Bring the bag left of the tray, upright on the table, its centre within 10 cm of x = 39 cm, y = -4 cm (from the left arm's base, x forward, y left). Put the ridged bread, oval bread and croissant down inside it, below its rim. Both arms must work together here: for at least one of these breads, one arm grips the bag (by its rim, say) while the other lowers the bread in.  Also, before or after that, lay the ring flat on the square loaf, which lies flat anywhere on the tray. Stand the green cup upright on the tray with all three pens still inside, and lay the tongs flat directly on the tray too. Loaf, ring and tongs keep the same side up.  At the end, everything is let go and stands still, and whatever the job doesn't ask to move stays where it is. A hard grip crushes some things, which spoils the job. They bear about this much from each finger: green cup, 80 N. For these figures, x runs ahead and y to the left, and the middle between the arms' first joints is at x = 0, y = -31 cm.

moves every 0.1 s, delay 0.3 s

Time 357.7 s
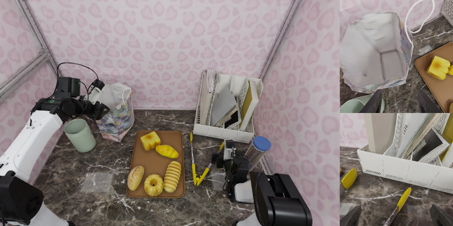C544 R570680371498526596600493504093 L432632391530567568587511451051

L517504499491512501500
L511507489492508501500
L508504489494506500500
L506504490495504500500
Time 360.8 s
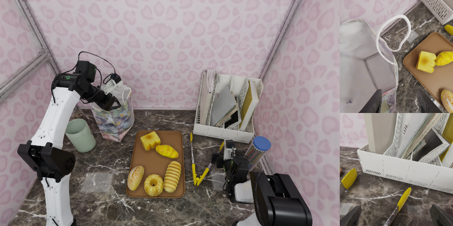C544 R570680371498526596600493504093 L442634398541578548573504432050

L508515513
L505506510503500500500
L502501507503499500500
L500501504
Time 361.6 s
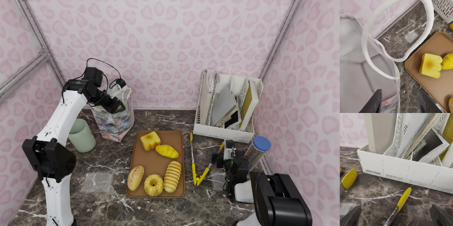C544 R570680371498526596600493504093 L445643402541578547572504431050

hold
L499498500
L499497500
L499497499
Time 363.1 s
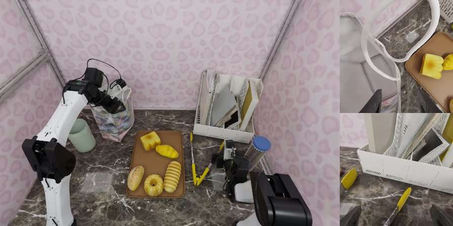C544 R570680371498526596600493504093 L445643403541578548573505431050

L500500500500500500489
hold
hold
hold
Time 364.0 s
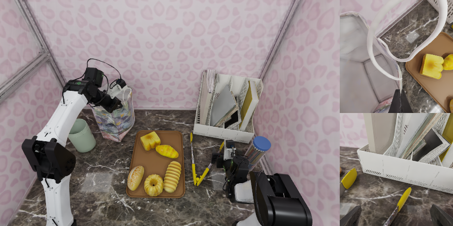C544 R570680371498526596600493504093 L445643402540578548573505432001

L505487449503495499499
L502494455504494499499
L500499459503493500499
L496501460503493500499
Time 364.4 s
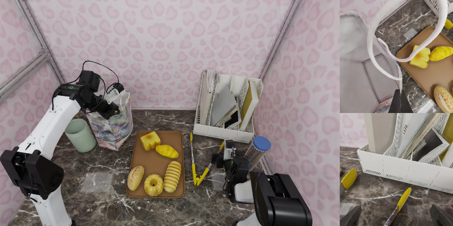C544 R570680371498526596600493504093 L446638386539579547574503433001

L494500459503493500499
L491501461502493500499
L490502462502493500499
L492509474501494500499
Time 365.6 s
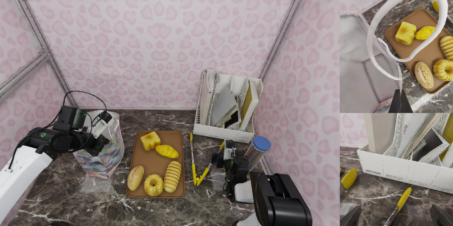C544 R570680371498526596600493504093 L442643351533578553582505442001

L500503506
L500502505
L500503504
L500503503
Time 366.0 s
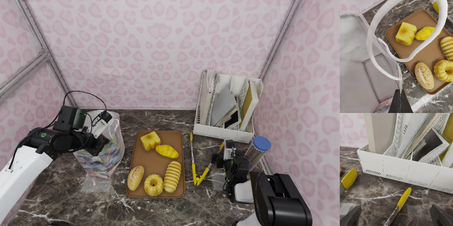C544 R570680371498526596600493504093 L442643351533578554582505442001

L500503502
L500502501
hold
hold
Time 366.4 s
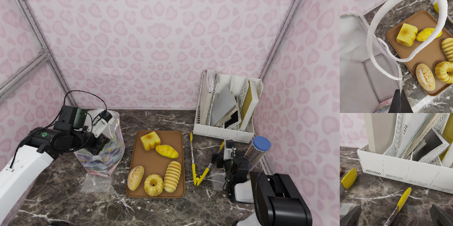C544 R570680371498526596600493504093 L442643352533577554582505443001

hold
L500500500500500500540
L500500499500500500540
L497488494500499500540
L494477488499499500540
L500460481496493497539
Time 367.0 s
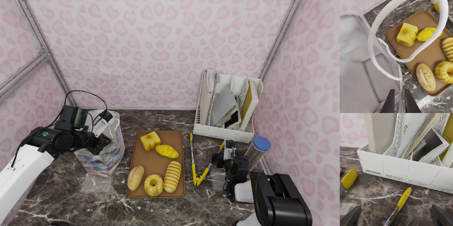C544 R570680371498526596600493504093 L442643353533577554582505443028

L507449475493486494520
L526464479485476490505
L539486484478468487500
L547513497473460486500
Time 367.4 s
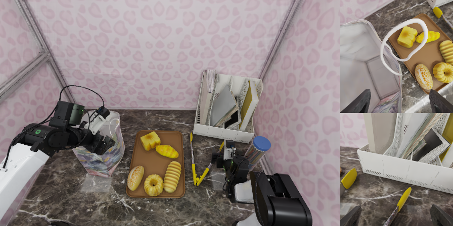C544 R570680371498526596600493504093 L441637351532577555583505444082

L548526506472453485500
L547532515475450485500
L547532519479449485500
L545534523482450485500
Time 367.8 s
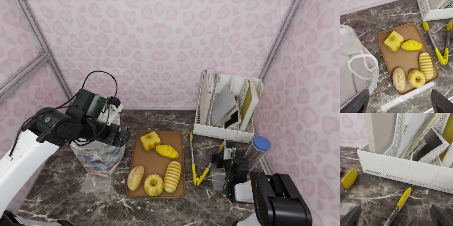C544 R570680371498526596600493504093 L457626348532580551591488461086

L545537525483452486500
L543541526485455487500
L543544527486457488500
L539549526486461490500
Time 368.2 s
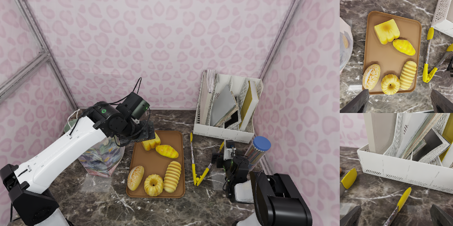C544 R570680371498526596600493504093 L477638354522588541596472508086

L537552526487463492500
L528558523487469496500
L522562518486474500500
L511558509486483504500
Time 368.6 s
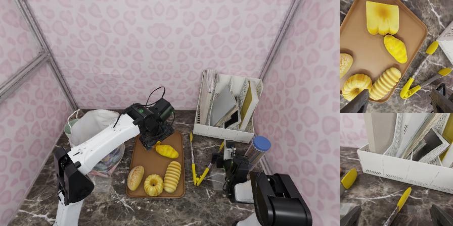C544 R570680371498526596600493504093 L495656364516593533578467553086

L503552503487489507500
L494532495490494507500
L490514492493497506500
L488502490495498505500
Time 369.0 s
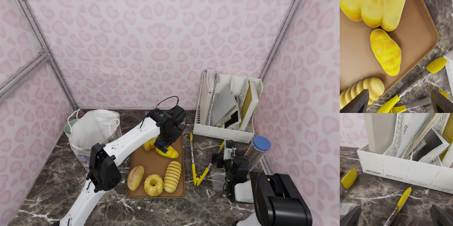C544 R570680371498526596600493504093 L505676373511596527562472573086

L490499492496499504500
L490500493496499503500
L491501493496499504500
L492503493496499504500
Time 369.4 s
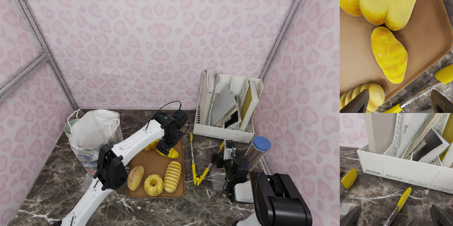C544 R570680371498526596600493504093 L505682373508597523560477576086

L494502494497500503500
L495505496498500502500
L497506498
L499503499
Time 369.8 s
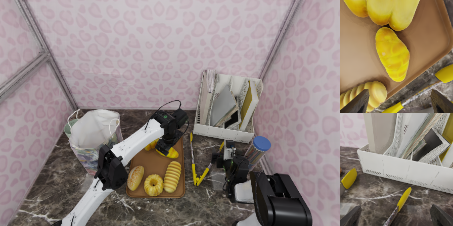C544 R570680371498526596600493504093 L504680372506597522560479577087

L502495503
L502494503
L502494502
L502494501
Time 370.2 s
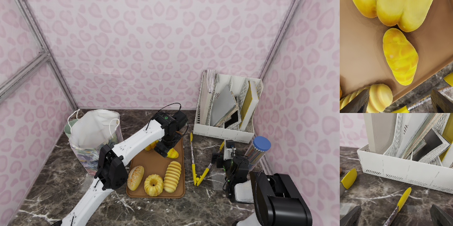C544 R570680371498526596600493504093 L503683371503598519561483578087

L501493501
L501492501
L500492501
L500493500
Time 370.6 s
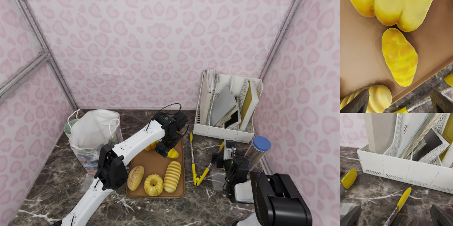C544 R570680371498526596600493504093 L503684371503598519561483578087

L500497500
hold
hold
hold
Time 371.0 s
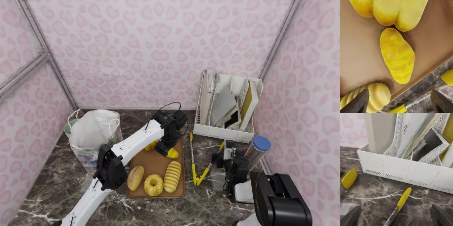C544 R570680371498526596600493504093 L503682371505598520560481577087

L498510505501492500500
L496520511502484499500
L496529514503482499500
L496532518504483499500
L498528519505487499500
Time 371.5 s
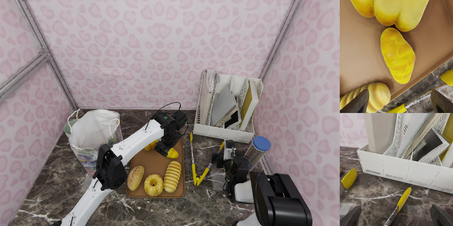C544 R570680371498526596600493504093 L503683371504598520559481579087

L499526519505491499500
L498525516504494500500
L497527512502496501500
L496521509501497501500
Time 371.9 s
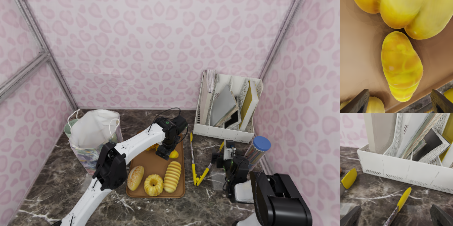C544 R570680371498526596600493504093 L503692374503598522548480585087

L496517508501497501500
L495515506500497502500
L495513505500498502500
L495512504499498502500
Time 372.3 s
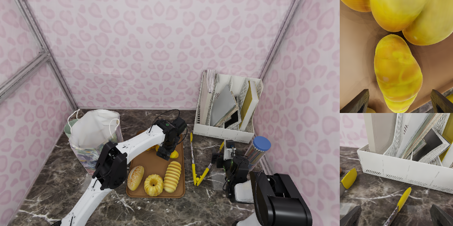C544 R570680371498526596600493504093 L503696376503597524546477586087

L495513504499498503500
L494512503499498503500
L496512502499498503500
L498510501
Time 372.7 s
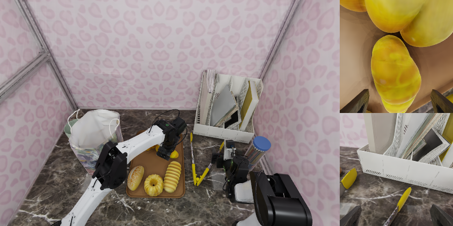C544 R570680371498526596600493504093 L503696376504597524545476586087

L500505500
hold
hold
hold
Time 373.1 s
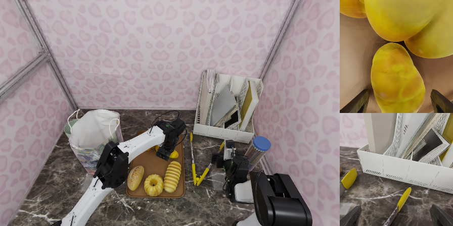C544 R570680371498526596600493504093 L502699377501597524544478587087

hold
hold
hold
L500501499500501500460
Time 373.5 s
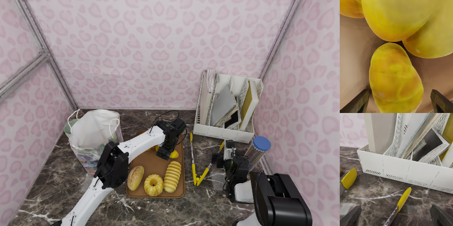C544 R570680371498526596600493504093 L502699378501597525544477587087

L500501499500501500460
L500501499500501500460
L500501499500501500460
L500501499500501500460
L500500499500500500460
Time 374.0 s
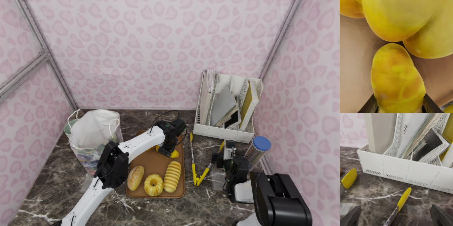C544 R570680371498526596600493504093 L502699378501597524544477587052

L500482496500500499490
L499465492501501499490
L496443485502504499490
L493423480504507499490
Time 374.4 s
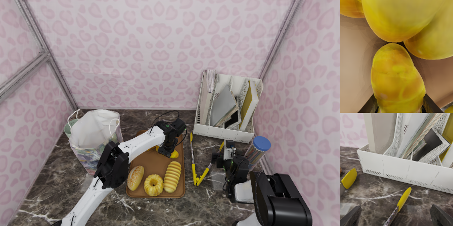C544 R570680371498526596600493504093 L502699378501597524544478587052

L488406472506516499490
L484400465508524500490
L474408456509532504490
L467420452508536507490
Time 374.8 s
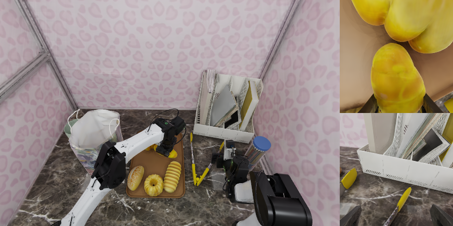C544 R570680371498526596600493504093 L500690374500597523547479586052

L461432450508540510490
L460436451509541511490
L455440451509542512490
L453441452510541512490
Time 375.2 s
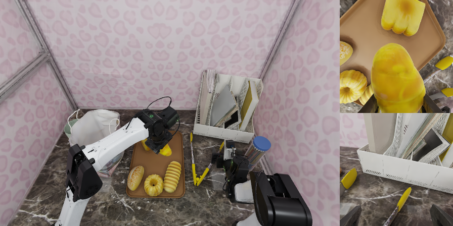C544 R570680371498526596600493504093 L492663361507595530569474568052

L447444455511539513490
L442447457511536514490
L435451466511532515490
L430454474511527516490
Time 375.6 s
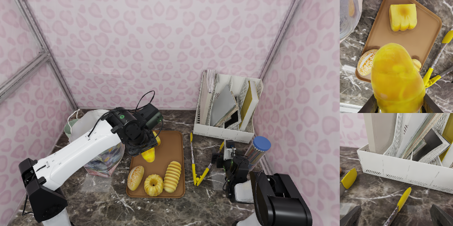C544 R570680371498526596600493504093 L478645346510594534591478535052

L424464497510520518490
L423470515508516519490
L430479535506512519490
L438484545504511518490
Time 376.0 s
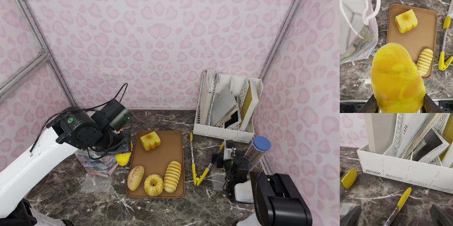C544 R570680371498526596600493504093 L462631337512591540599484507052

L453492544502510516490
L463496541501510514490
L481494524502509509490
L492490513505507504490
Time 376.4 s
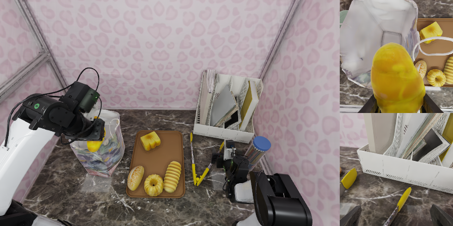C544 R570680371498526596600493504093 L434625348496589545600504500052

L499487505506505501490
L501487504506503500490
L501487504506502499490
L501487504506502499490
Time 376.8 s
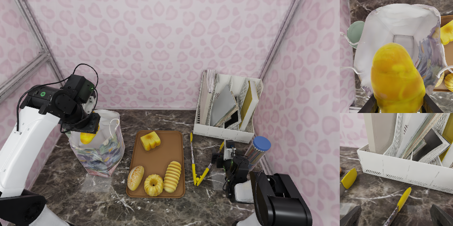C544 R570680371498526596600493504093 L427628356490590542599513495052

L501488504506501499490
L501490503505501499490
L501493501504500499490
L500495500
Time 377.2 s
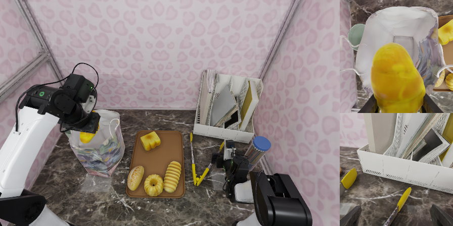C544 R570680371498526596600493504093 L427626356491590543599514492052

L500496499
hold
hold
hold
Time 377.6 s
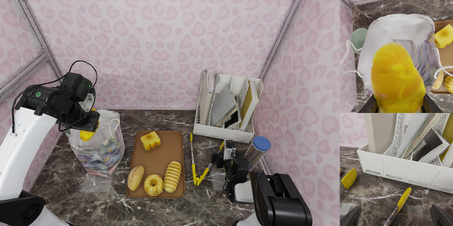C544 R570680371498526596600493504093 L427625357492588546599514492052

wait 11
L498517503496500500490
L496533506492500500490
L494551510488501500490
L493557512487501499490
L494559515487503498490
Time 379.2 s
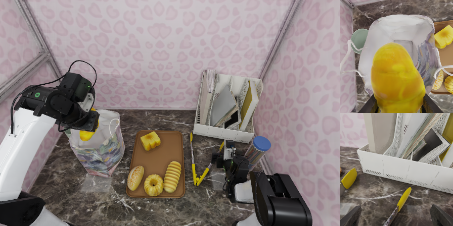C544 R570680371498526596600493504093 L427624357492588547599514492052

L495560517486504497490
L497562516487504497490
L498563513488503498490
L501564508490503499490
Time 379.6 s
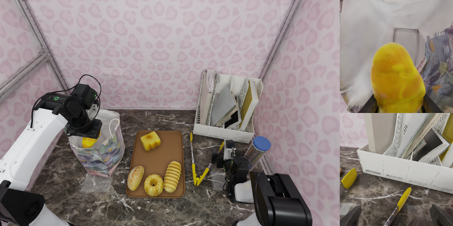C544 R570680371498526596600493504093 L423643359489594531599514492052

L502563506492502500490
L503564504493502500490
L503564503494502499490
L504564502494502498490
